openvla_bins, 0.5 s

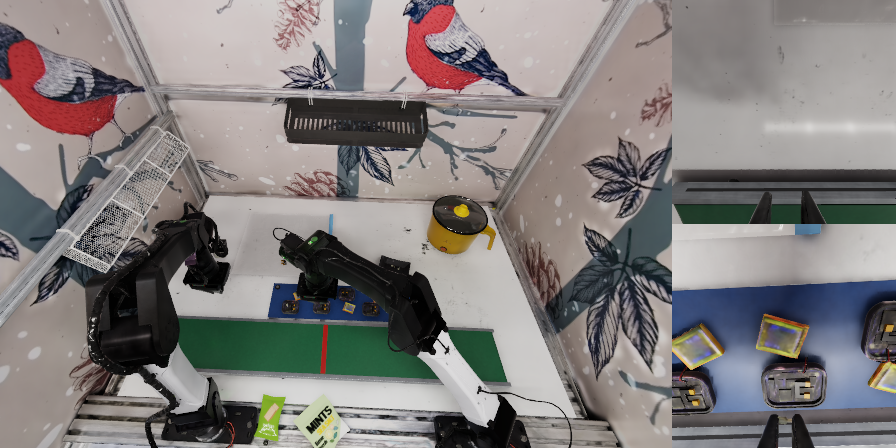R -48 212 817, -1 65 76, 100 7 -5, 7. L -329 181 805, -1 66 75, 100 4 -2, 20. Camera 809, 1 -66 -75

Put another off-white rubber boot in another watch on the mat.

128 129 129 128 128 127 6 128 128 128 128 128 128 55
